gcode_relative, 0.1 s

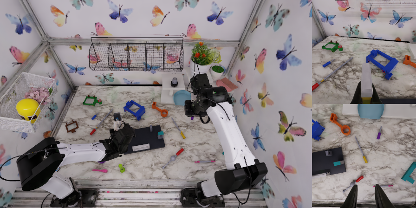R 310 -251 297, 42 2 -91, 1 -100 -1, 26. L 335 109 167, 94 20 -26, 21 -98 -1, 10. Camera -125 -75 881, 63 -1 -77, 0 -100 1

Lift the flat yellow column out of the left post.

T1 G91 G1 X0.0 Y0.0 Z0.0 A0.0 B0.0 C0.0 S25.3
T2 G91 G1 X-0.1 Y0.2 Z5.1 A0.0 B0.0 C0.0 S0.0
